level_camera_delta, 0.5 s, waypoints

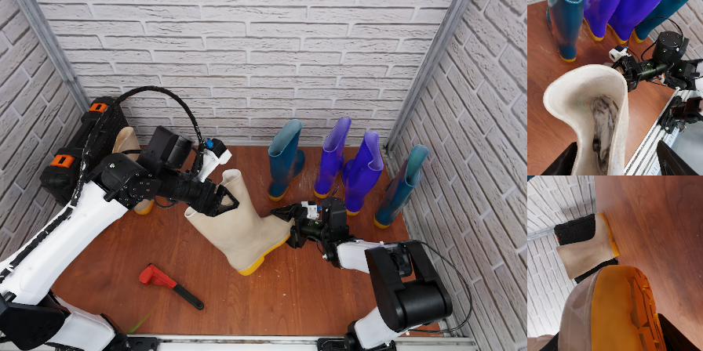R 47 768 437, -86 31 41, 15 91 -38, 68. L -83 565 381, 65 71 25, 66 -37 -66, 70. Camera 892, 1 78 62, 100 -1 0

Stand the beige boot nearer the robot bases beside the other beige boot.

R500501499500500500462 L502506507500499502430
